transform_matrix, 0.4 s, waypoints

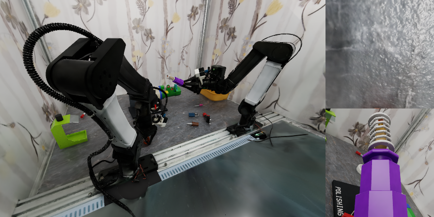R 266 -78 197, 38 93 2, 76 -32 57, 16. L 117 202 16, 0 -2 -100, -98 -20 0, 43. Camera -328 326 430, 80 -37 -48, -42 -91 0
right matrix: -0.530 0.760 0.375 0.266 0.201 -0.318 0.927 -0.078 0.824 0.567 0.016 0.197; gripper: 0.016
left matrix: 0.204 -0.979 0.001 0.117 -0.979 -0.204 -0.018 0.202 0.018 0.003 -1.000 0.016; gripper: 0.043

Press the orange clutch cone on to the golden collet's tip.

right matrix: -0.529 0.761 0.375 0.266 0.202 -0.317 0.927 -0.078 0.825 0.566 0.014 0.197; gripper: 0.000
left matrix: 0.202 -0.979 0.003 0.117 -0.979 -0.202 -0.020 0.202 0.020 0.001 -1.000 0.016; gripper: 0.040
